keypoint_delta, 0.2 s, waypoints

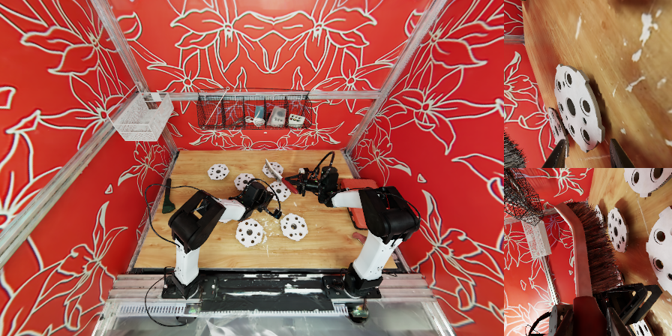R 166 649 462, -93 15 33, 8 97 -22, 30. L 87 742 429, 60 59 54, -43 80 -41, 36. Camera 791, -1 76 64, 100 1 0

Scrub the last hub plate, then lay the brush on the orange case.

R517500488509536509506479524 L494478495498504497502497501
